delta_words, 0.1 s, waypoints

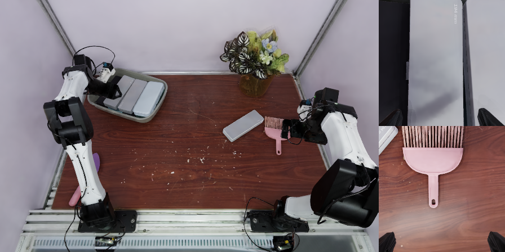R 402 703 390, 5 97 25, 98 0 -19, 94. L -365 762 657, 27 88 40, 93 -12 -35, 78. Camera 846, 0 85 53, 100 0 0

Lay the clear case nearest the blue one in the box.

R away 1 tipaway 0 open 1 L right 40 up 40 near 10 tipaway 0 open 10
